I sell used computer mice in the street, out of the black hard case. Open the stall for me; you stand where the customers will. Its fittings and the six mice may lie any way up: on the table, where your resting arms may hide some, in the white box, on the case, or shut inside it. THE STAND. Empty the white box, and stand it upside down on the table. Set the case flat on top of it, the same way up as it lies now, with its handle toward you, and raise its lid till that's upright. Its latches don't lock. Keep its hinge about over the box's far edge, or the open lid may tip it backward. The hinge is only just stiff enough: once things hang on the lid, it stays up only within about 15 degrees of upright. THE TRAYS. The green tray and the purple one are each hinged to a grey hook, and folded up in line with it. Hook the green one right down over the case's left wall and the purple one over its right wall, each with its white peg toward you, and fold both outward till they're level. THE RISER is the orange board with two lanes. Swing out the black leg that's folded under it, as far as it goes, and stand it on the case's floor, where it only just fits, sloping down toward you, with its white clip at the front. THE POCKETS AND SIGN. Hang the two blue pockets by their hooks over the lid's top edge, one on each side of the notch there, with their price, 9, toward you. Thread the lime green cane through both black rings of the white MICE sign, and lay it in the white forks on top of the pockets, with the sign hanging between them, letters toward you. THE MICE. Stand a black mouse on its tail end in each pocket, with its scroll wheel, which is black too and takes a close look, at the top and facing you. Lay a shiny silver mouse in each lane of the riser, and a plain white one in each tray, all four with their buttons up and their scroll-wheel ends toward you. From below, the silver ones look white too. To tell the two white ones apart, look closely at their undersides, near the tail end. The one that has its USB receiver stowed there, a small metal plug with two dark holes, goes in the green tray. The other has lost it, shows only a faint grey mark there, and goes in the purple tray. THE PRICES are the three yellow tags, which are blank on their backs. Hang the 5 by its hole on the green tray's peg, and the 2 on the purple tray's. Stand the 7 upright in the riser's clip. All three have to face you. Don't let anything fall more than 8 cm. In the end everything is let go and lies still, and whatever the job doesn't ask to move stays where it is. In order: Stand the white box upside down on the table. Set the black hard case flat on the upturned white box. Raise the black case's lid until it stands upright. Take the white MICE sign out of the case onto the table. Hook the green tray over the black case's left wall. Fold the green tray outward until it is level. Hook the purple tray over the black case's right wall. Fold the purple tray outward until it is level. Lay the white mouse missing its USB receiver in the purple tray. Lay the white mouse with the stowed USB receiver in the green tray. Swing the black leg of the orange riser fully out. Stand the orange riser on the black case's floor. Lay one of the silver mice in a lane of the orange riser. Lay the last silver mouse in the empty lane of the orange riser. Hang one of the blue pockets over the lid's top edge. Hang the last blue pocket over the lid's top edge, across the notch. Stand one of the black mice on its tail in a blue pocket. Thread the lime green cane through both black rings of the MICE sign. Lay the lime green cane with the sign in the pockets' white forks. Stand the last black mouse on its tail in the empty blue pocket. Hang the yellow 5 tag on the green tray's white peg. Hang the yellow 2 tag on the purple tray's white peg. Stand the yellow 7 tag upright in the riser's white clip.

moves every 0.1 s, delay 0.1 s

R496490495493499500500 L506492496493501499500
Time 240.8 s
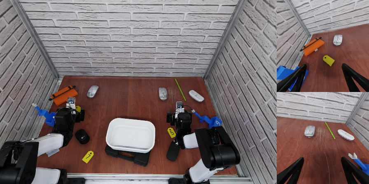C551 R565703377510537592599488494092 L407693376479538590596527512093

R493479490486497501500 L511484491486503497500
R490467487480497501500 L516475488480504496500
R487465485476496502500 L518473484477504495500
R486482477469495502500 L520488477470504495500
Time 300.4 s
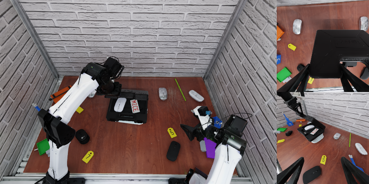C551 R562661339443539572579501561091 L467665379503594535600499493072

L498499493
L500499496
hold
L502500501
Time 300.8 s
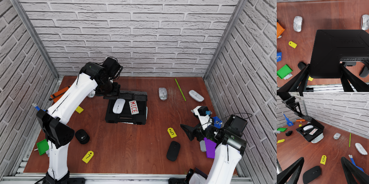C551 R562661339443539572579501561091 L466664376502594533600499495072

L502500501
L502501501
L502501501
L502500502
L502501503
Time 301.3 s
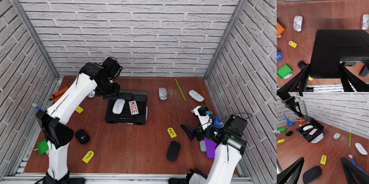C551 R562661339443539572579501561091 L465664376502594533600499495072

L502500503
L501500504
L501500504501500500519
L501500504501500500519
L501500504502500501514
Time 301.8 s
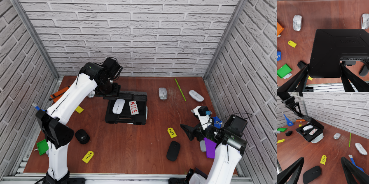C551 R562661339443539572579501561091 L466664375503595531600498494082

L501499507503500501500
L500499507503500501500
L499499507503500501500
L499499507510499501500
L500499507517499500500
L500498506522500499500
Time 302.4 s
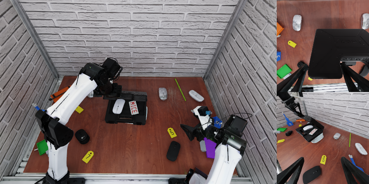C551 R562661339443539572579501561091 L465666375502594533600500495089

L504490509528500497500
L507486514531500495500
L507487516531499496500
L507488517531499496500
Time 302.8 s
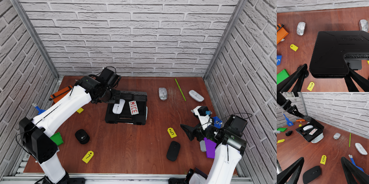C551 R562661339443539572579501561091 L464667373502586551600501494089

L507488517531499496500
L506487516531499496500
L506484516532499495500
L505482515532499495500
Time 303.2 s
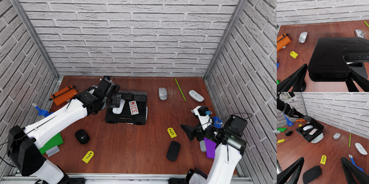C551 R562661339443539572579501561091 L464669374503571570600502493089

L505481513532499495500
L505480512532499495500
L505478511532499494500
L504478510532499494500
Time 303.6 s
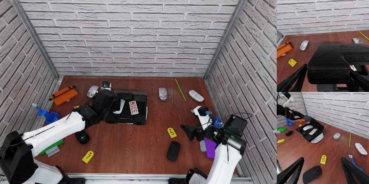C551 R562661339443539572579501561091 L465670376504552586600503493089

L504476508532499494500
L503476507533499494500
L502477507533499494500
L502478506532499494500
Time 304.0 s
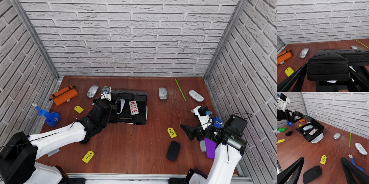C551 R562661339443539572579501561091 L465669377506528596600503493089

L503481504531499494500
L502483501531500495500
L500485499530500496500
L498486498523500497500
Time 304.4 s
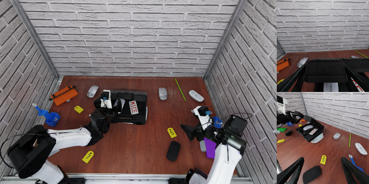C551 R562661339443539572579501561091 L466667379506501600600501494089

L498487496515500498500
L498488496509500499500
L498492496506500499500
L499498497503501500472
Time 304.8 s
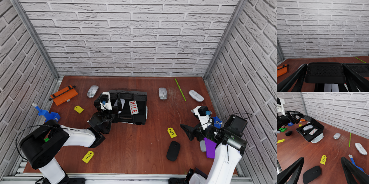C551 R562661339443539572579501561091 L466663379505487599600500495089

L500502497502501500472
L501504498501501501484
L501504499500501501490
L501504500500501501491
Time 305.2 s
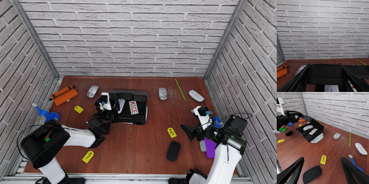C551 R562661339443539572579501561091 L465662378505484599600500495072

L501503500499501501490
L502500504495501501490
L502497509492501501490
L503494514488501502490
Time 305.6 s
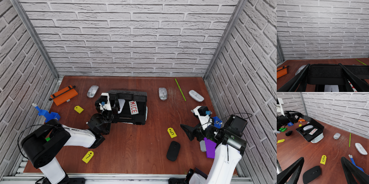C551 R562661339443539572579501561091 L465662378505484599600500495072

L503492516486501502490
L503491522482501502490
L502490525479501501490
L502490529476501501490
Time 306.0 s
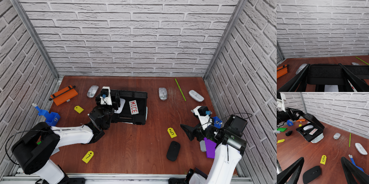C551 R562661339443539572579501561091 L467660383506496600600501494072

L501491529475501501490
L499493528474501501490
L498495527474500501490
L499497527474500501490
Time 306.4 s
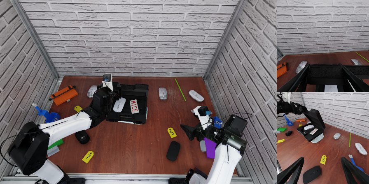C551 R562661339443539572579501561091 L468656393507518598600501493072

L499500526474500501490
L498502516481499500490
L497504513482499500490
L496505511483499500490
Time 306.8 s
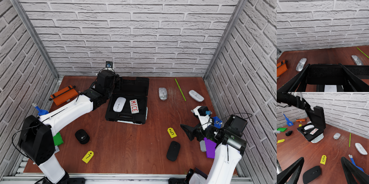C551 R562661339443539572579501561091 L469654402507538592600502492072

L496505513483499500490
L496505507486498500490
L496506505488498500490
L496506503489498500490
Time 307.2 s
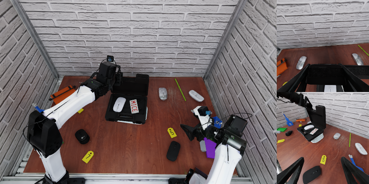C551 R562661339443539572579501561091 L469654407507549587600501492072

L496506504489498500490
L495507504488498500490
L495507504488498500490
L495507504489498500490
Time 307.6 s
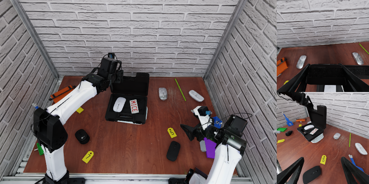C551 R562661339443539572579501561091 L469655410506555583600501492072

L495507501490498500490
L495506498492498500490
L495506496494498500490
L495505495495498499490
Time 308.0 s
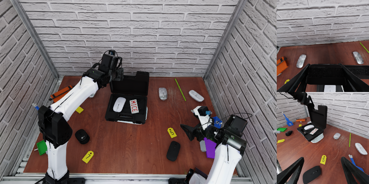C551 R562661339443539572579501561091 L469655412506559580600501492072

L495505494495498499490
L495505494495498500490
L496505494495498500490
L496505495496499500490
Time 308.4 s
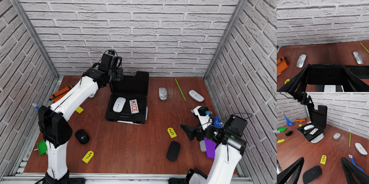C551 R562661339443539572579501561091 L469655412506560580600501492072

L497504496497499500490
L498503497
L498503497
L499503497
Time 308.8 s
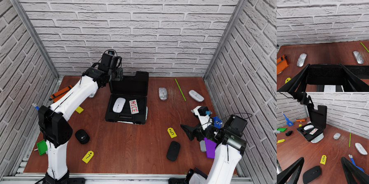C551 R562661339443539572579501561091 L468655412505561579600501493072

L499503498
L499503498
L499503498
L499503498
L499503498
L499503498
L499503498
L499502498
L499503498
L500502498
L500502499499500500519
L500501500500500500519
L500498502502500501514
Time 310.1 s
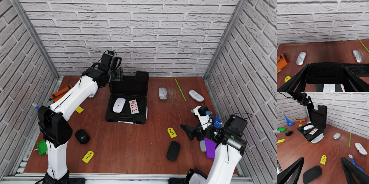C551 R562661339443539572579501561091 L468658410505564576600499494082

L502488508506501501500
L502483502507502502500
L502478496507502503500
L502473483505503503500
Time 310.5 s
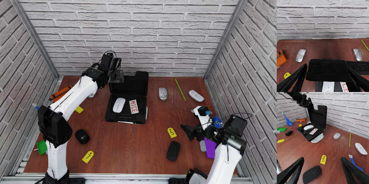C551 R562661339443539572579501561091 L467659408505567574600497495089

L502469472504504504500
L503470477505504503500
L508476476504506502500
L510483478502507501500
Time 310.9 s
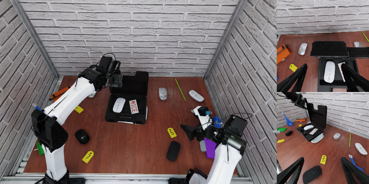C551 R562661339443539572579501561091 L466659398504573568600500494089

L511488482502507501500
L513490480501508501500
L514492478500508500500
L513489482501508499500
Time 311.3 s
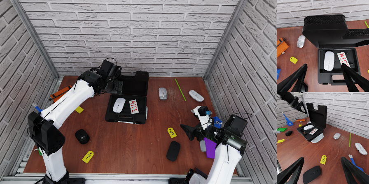C551 R562661339443539572579501561091 L467664387505582557599501489089

L514489481501508499500
L514490483501508499500
L514492484502509499500
L513487494505507498500
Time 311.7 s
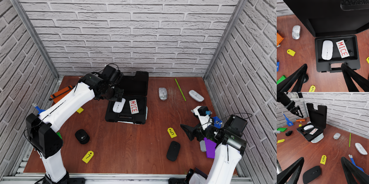C551 R562661339443539572579501561091 L468669376507589545599501484089

L513485498507507498500
L514483502508506497500
L514484502508507497500
L514484503508507497500
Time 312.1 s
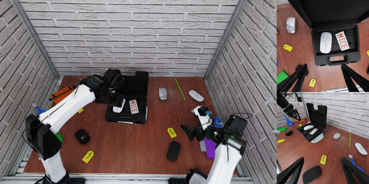C551 R562661339443539572579501561091 L469672369507592537598500481089

L513483506509506497500
L513483508510506497500
L514483509511506497500
L513483509511506497500
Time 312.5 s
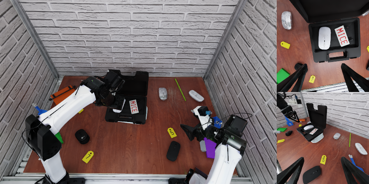C551 R562661339443539572579501561091 L469674366507594532598499479089

L514482509511506497500
L513481512512505497500
L513480515513505496500
L513479517513505496500
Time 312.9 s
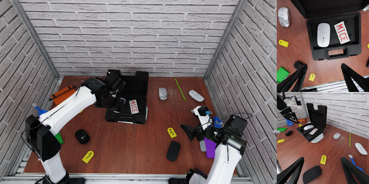C551 R562661339443539572579501561091 L469675363507595530598499478089

L513479518514505496500
L513478519514505496500
L513478520514505496500
L512479519514504496500
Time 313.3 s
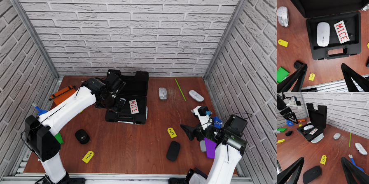C551 R562661339443539572579501561091 L470674363508595530597499478089

L511481519512503497500
L509485517510502497500
L507489513507501497500
L504495508504501498500
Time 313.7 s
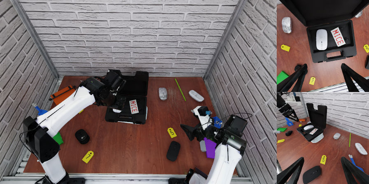C551 R562661339443539572579501561091 L472670366511592538597499475089

L502499504
hold
hold
hold
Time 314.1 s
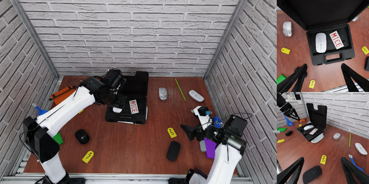C551 R562661339443539572579501561091 L473669368512591540596499473089

hold
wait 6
R491498512498501499467 L487507494498503502500
R482497523496503498467 L474513490496506503500
R476496531495504498481 L465517487495508504500
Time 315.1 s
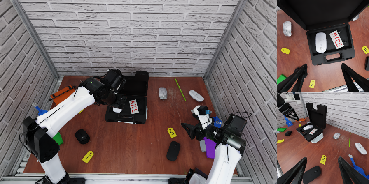C551 R560662341443540571578502562068 L471670367512591539596499472089

R479497535495510498500 L461517488496510504500
R483498538495514497500 L464517489496512503500
R484500538494515497500 L467518488496513503500
R483503538493516497500 L467519489496514503500
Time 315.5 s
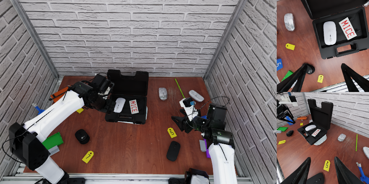C551 R548662348443547567577504564058 L458675362510594533594502466089

R482501538494517496500 L467520488496515503500
R481497537496517495500 L467519488495514503500
R480494535498517495500 L467519488495515503500
R479496534498517495500 L466519487495515503500
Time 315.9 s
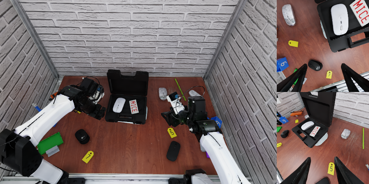C551 R538669356451559563582508557058 L445681358509596528590504457089

R478499532497516496500 L467520486495515503500
R476502530496516496500 L466520486495515503500
R475502529496516496500 L466520486495515503500
R474502528496515496500 L467520486495515503500
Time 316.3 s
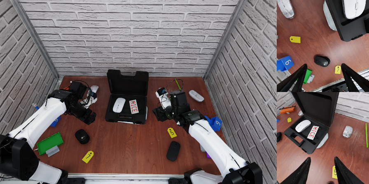C551 R528673362461569561587507548058 L432686354508597522585505448089

R474504526495515496500 L466520485494515503500
R474508523494515496500 L466520485494516502500
R474510520493514495500 L467520484494515502500
R473512518492514495500 L467521483494516502500
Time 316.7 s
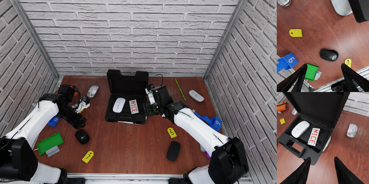C551 R518678369470576558592506539058 L420692350506599516580505440089

R472513518491514495500 L467520483494516502500
R473514517492514495500 L467519485494516502500
R473516515491513494500 L467520484494516502500
R473517513490513494500 L467522484494516502500
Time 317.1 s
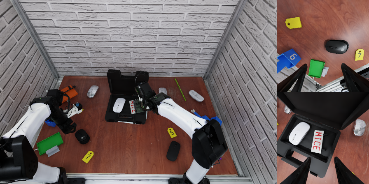C551 R507684374479583552595505529058 L407696346504599511573505432089

R475515512491512494500 L468523484493515502500
R484511507493510495500 L477519487493512502500
R496506501496507495500 L482518489493511501500
R503501499499505496500 L484518489493510501500
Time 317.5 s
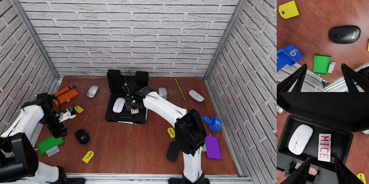C551 R498689378487588545598504521058 L397700343501600508565505424089

R504498500501503497500 L484518488493508500500
R501496502502502498500 L486517488493507500500
R500496502502502498500 L490516489494506499500
R500496502502502498500 L492515490494505499500
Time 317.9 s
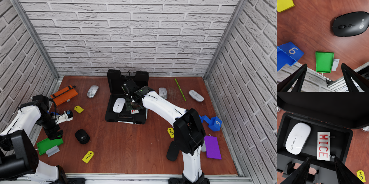C551 R499690377489589544598503518058 L392702341499600506560505420089

R500496502 L493514490494504499500
R499498502 L494514490494504499500
L494514490494503499500
L495514490494503498500
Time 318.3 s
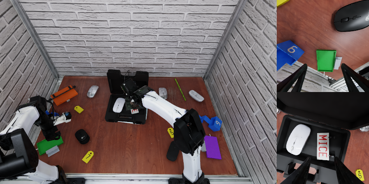C551 R499688377491588546599501517058 L389703341498600505557505418089

R499502500 L498513491494502498500
L500512491494502497500
L502511492495501497500
L503510492495501497500
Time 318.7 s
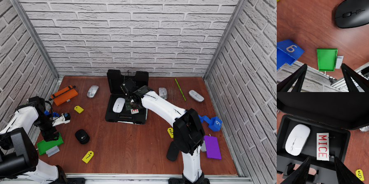C551 R499689378491588546599501517058 L387704340497600505556505417089

L503510492495500497500
L503510492495500497500
L503509492495500497500
L503505494497500498500
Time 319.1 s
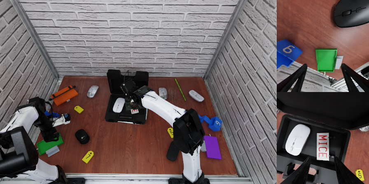C551 R499689378491588546599501517058 L387706339498600502556503417089

L503502496
L502500498
L502500498
L502499499
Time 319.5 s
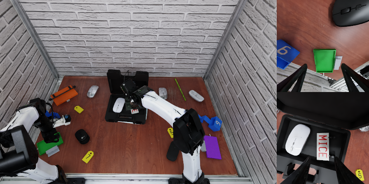C551 R499689378491588546599501517058 L387707338499600500556501417089

hold
hold
hold
hold
hold
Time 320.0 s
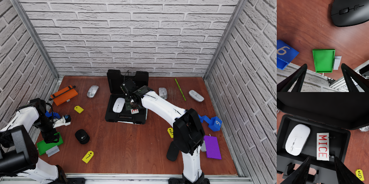C551 R499689378491588546599501517058 L388707338500600500556500417089

hold
R499509505 L500510501
R498517510 L500519501
R498518510 L500519502
R499519511 L498520505
R499516510 L497518508
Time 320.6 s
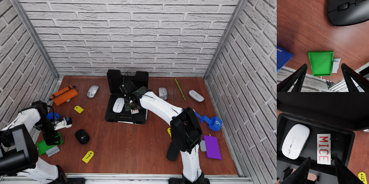C551 R497693379492589545599501517058 L389711336501600498556498417089

R500516509 L497518508
R502515507 L497514507
R503515506 L497512508
R504515505 L497511507
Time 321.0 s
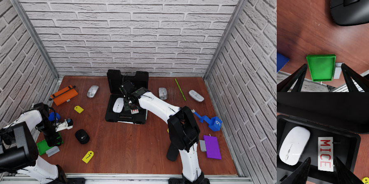C551 R496695381491588547599501517058 L388715337501600498556498417089

R504516505 L498512506
R504517504 L498512505
R504518504 L498512505
R504516503 L498510506
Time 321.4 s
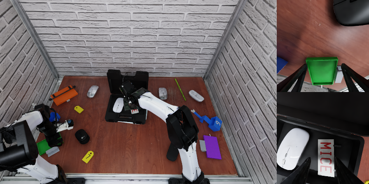C551 R496697383490588547599502517058 L388718337501600499556499417089

R505513502 L498508505
R506510500 L498505505
R506509500 L499504504
R506509499 L499504504
